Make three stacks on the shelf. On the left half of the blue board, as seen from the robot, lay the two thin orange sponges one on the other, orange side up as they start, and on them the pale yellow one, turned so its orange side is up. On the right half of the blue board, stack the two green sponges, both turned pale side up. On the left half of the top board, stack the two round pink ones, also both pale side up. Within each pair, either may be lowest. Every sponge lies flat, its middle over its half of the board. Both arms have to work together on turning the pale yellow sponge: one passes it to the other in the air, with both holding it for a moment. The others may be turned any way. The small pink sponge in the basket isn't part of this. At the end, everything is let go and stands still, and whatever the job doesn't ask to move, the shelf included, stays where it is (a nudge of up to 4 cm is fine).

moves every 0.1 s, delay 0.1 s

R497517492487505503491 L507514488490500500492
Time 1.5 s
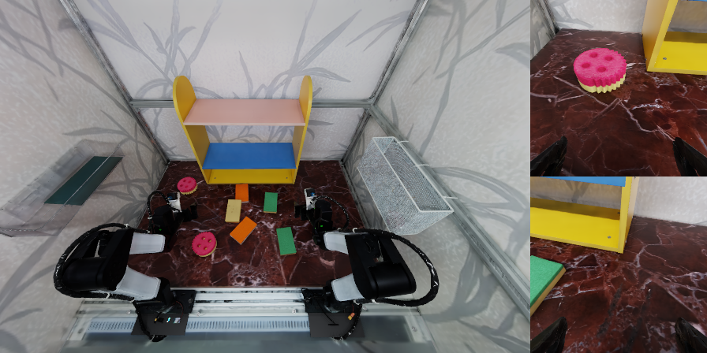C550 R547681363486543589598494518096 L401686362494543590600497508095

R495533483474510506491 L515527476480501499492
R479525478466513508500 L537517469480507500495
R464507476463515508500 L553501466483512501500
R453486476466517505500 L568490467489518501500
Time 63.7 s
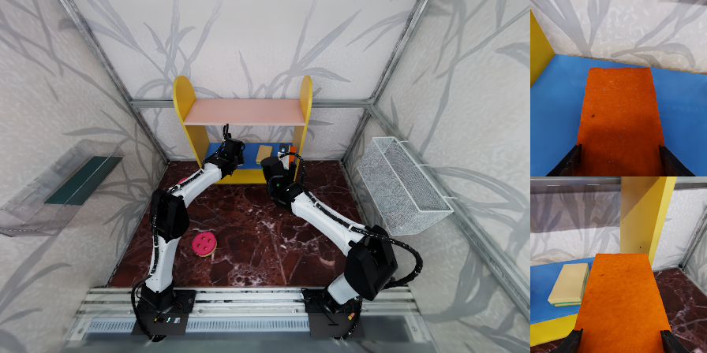C550 R519628378526528592596499473056 L458653416487551585598496517057

L505522504498500502532
L505523503497501502532
L505524501497500502522
L504524499497500502500
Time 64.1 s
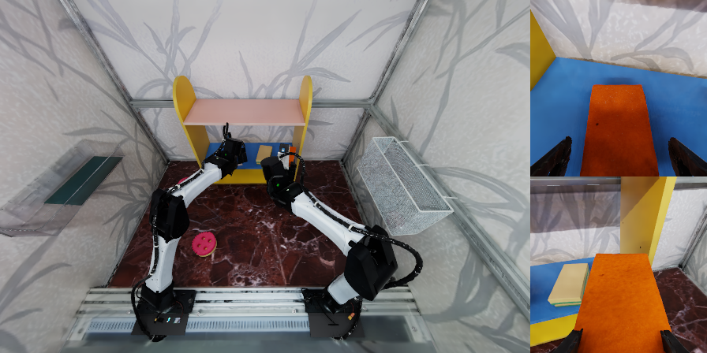C550 R519628378526528592596499473056 L458652416487550586598496518087

L504518489497499502500
L504514479496499502500
L504508462495499502500
L503491450496500500500
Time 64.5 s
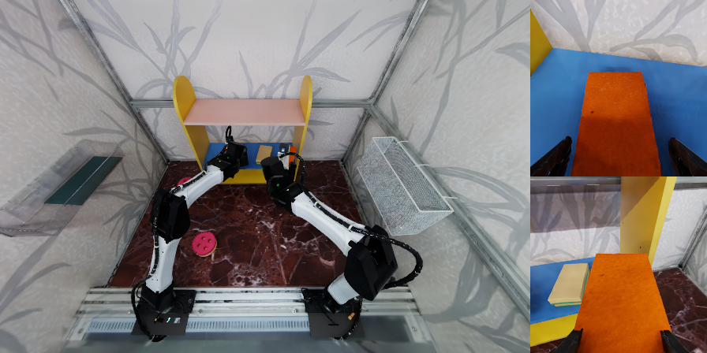C550 R519628378526528592596499473056 L459657413486553584598499518087

R496500502500498500490 L483483447495499499508
R493500504500497500490 L464485450492497498508
R476501515500493500490 L439500454488493498505
R460502525500489500490 L424516457483491499500
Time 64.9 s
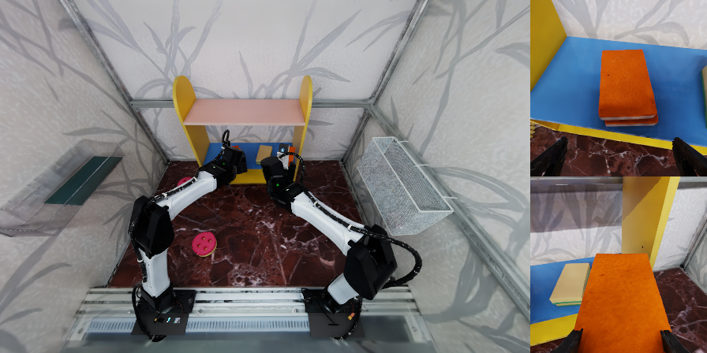C550 R518629379525528593597499475056 L456651397486555582599499517095

R440505536500484501490 L421528455480490498500
R429511541500482500490 L426532452480491497500
R420516539500479500490 L436538465480492494500
R417520536500478500490 L441543479480492493500
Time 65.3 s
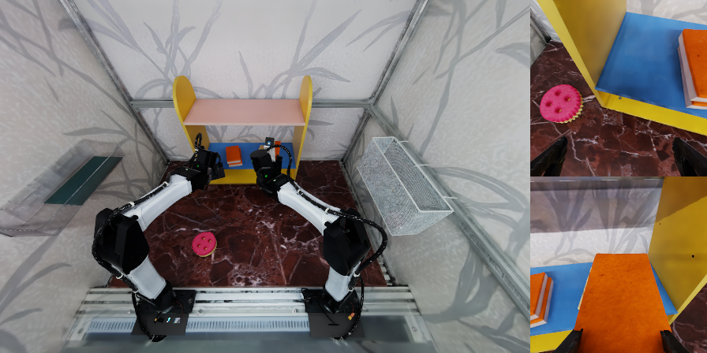C550 R502632392513528595599500487056 L429654386477566571595501530095

R419524532501479500490 L442553499479491491500
R421526530501479500490 L441565509478491490500
R433525522501483500490 L444570513478491490500
R445524515501486500490 L448565511481491490500
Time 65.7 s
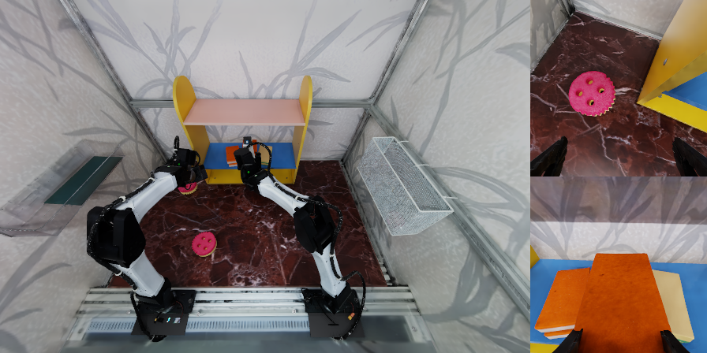C550 R478641405494529596600500506056 L407665387473577557590500543095

R465514506501491500490 L466545504486495492500
R479504501502494500490 L482529500491498494500
R488497499502497500490 L496517497494500496500
R492494499502498501490 L503514496495501497500
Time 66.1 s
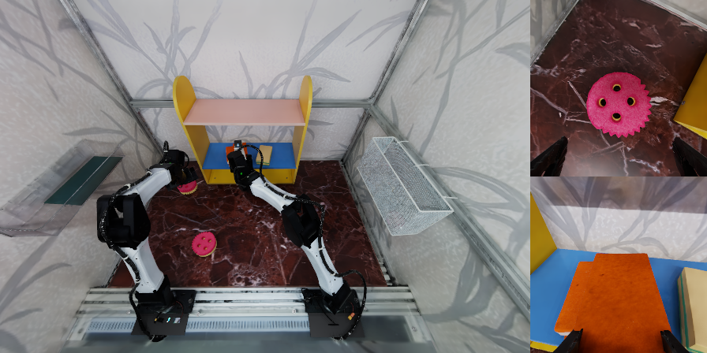C550 R469648408487530595599499514056 L393676391473584547586499551095

R492496499 L503515496494501498500
R493500498 L503516495494501498500
R493501498 L503516495494501498500
R494502498 L503517494494501498500
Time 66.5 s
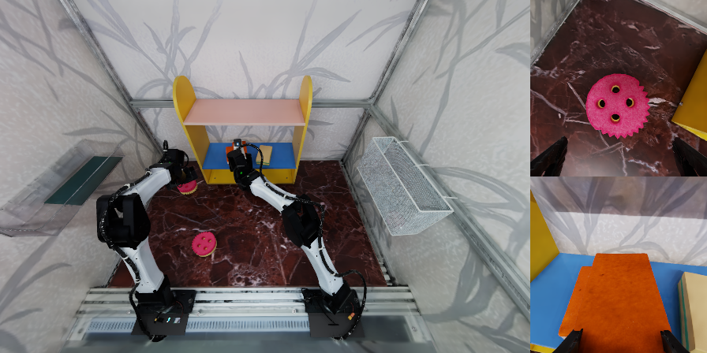C550 R468646408486528595599500515056 L394675391473584547586499551095

R495501498 L502515495494501498500
R497501499 L502510496496501498500
L501504498
hold
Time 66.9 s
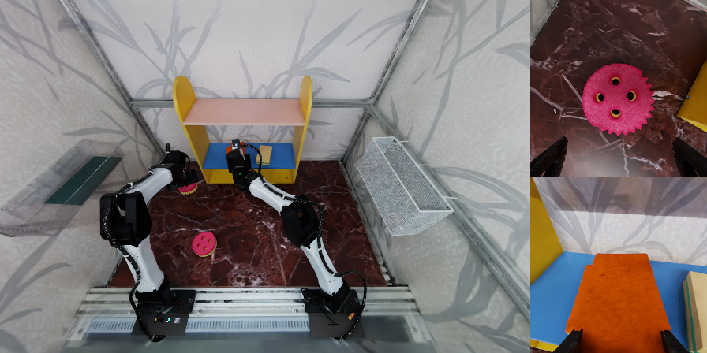C550 R467646408485528595599500516056 L394680390475587543586500550095

hold
hold
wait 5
R498504503499500499490 L499502507503503501500
R496508507499500498490 L499505514505505501500
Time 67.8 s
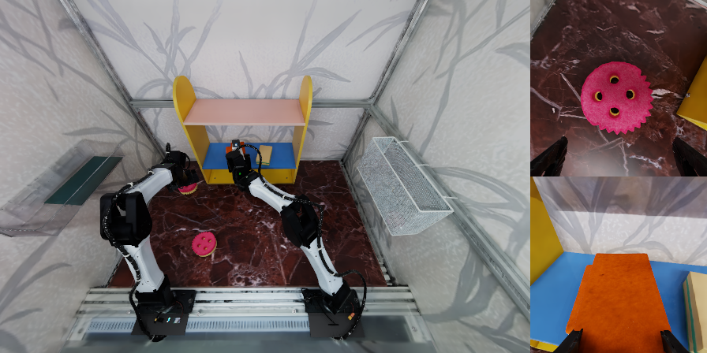C550 R466646408485528595599500516056 L395680390476587543587500550095

R489513516 L494521518505507501500
R484519522499499497490 L489539517502507501500
R484522522499500497490 L486552511498505500500
R488524518499500497490 L486555506496503500500
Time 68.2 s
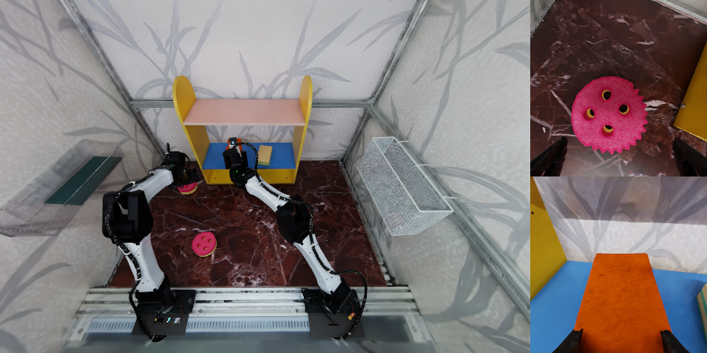C550 R461647414484524596599502516056 L393684395478585548590498544095

R494524509498500497490 L491541503
R499520504497500497490 L495528503499501500500
R501513501497500497490 L498517501
R502509500498500498490 L498513500
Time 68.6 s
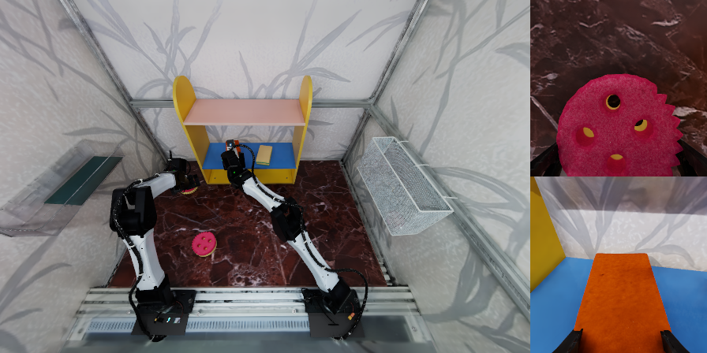C550 R458652417484524596599501517056 L391695396479587545591500543095

R502508499498500498532 L498511498
R502508498497500498532 L498511498
R502508499497500498523 L498512497499499499468
R503508499497500498500 L498512497499499499468
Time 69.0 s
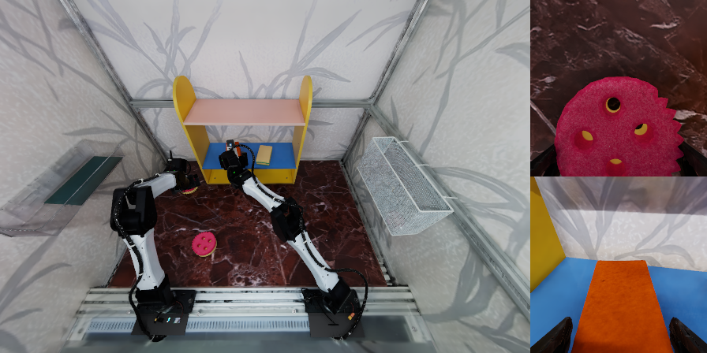C550 R458652417484524596599501517087 L391695397479586546591500542090

R503508499498500498500 L498512496498499499480
R502508499498500498500 L498512496498499499480
R502508498497500498500 L498511495498499500480
R502505499 L498510495
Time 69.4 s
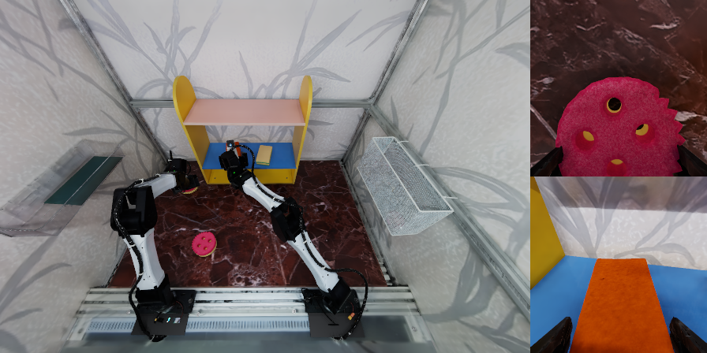C550 R458653417484524596599500517087 L391696397479586547591499542084

R502504499 L498509495
R501502499 L498508495
L498507495
R501498499 L498507495
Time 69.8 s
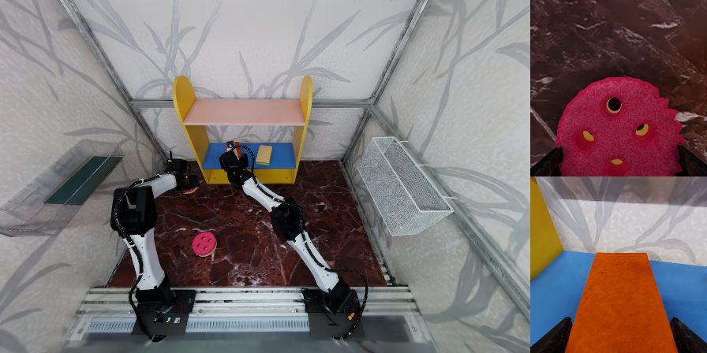C550 R458655417484526595599499517087 L391696397479586547591499542084

R501497500 L498507495
R500496500 L498507495
R500493500 L498507495
R500492500 L498507495
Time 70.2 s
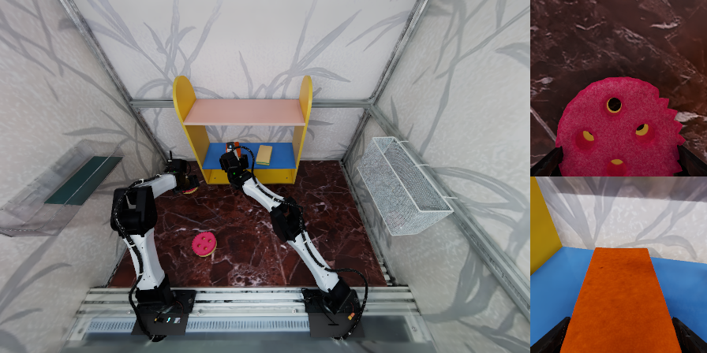C550 R458656417484528595599498517087 L391696397479586547591499542084

R500493500 L498507495
R500492500 L498508495
R500493500 L498507495
R501488497503501502500 L499503490495500500490
R502483494504501503500 L499498485492500499490
R504476482504501504500 L504475487495505500490
R506466472505501506500 L508452489499509500490
R502454458505497517508 L521435476505518502490
R494445449506492528508 L533419467511526503490
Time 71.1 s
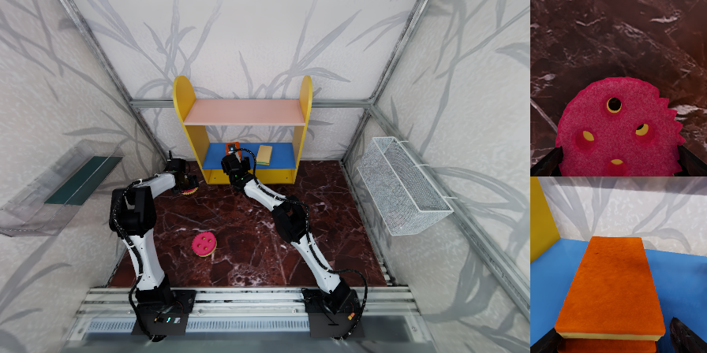C550 R461656411484530594598498517089 L391694395481587545592500539084

R497450444502484542500 L542418452517532504490
R502458444498477552500 L548423448521536505490
R512471448492471557500 L554438452525541508490
R519475455488467558500 L556448461528545510490
